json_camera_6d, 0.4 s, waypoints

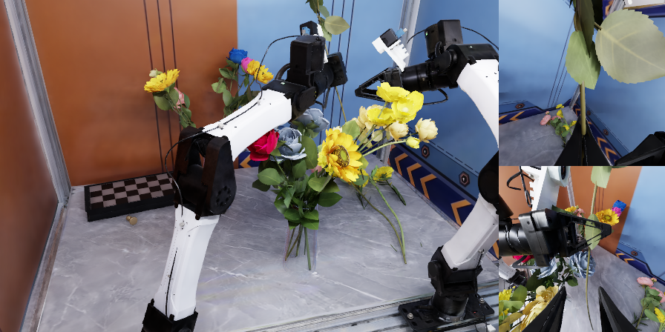R 261 -174 926, -86 12 49, 43 -33 84, 45. L 198 -242 967, 45 -46 76, 81 -13 -57, 1. Camera 721, 0 -88 -48
{"right": {"position": [0.261, -0.174, 0.926], "rotation": [-0.262, -0.936, -0.236, 0.430, -0.332, 0.839], "gripper": 0.045}, "left": {"position": [0.198, -0.242, 0.967], "rotation": [-0.363, -0.876, -0.318, 0.814, -0.132, -0.566], "gripper": 0.001}}

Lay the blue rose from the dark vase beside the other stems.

{"right": {"position": [0.261, -0.174, 0.926], "rotation": [-0.262, -0.936, -0.237, 0.430, -0.333, 0.839], "gripper": 0.046}, "left": {"position": [0.194, -0.250, 0.950], "rotation": [-0.368, -0.871, -0.326, 0.811, -0.129, -0.571], "gripper": 0.000}}
